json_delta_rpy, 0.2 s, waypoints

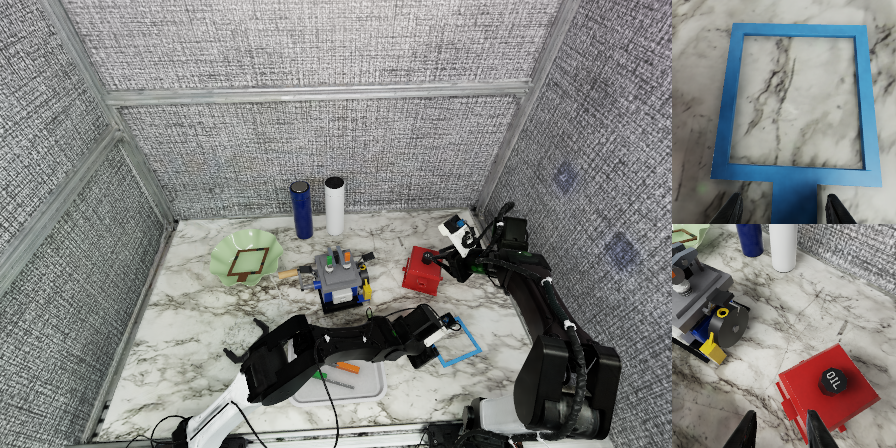R 371 -285 215, 61 53 -58, 64 -77 -2, 29. L 219 -253 24, 22 -60 -77, -94 -34 -1, 48. Camera -124 6 885, 68 -3 -73, -5 -100 -1

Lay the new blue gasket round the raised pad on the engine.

{"right": {"position": {"x": -0.9, "y": -0.3, "z": -0.8}, "rotation": {"roll": 0.0, "pitch": 0.3, "yaw": -0.1}}, "left": {"position": {"x": -4.0, "y": -2.1, "z": -10.2}, "rotation": {"roll": 0.3, "pitch": 0.7, "yaw": -1.5}, "grip": 0.52}}
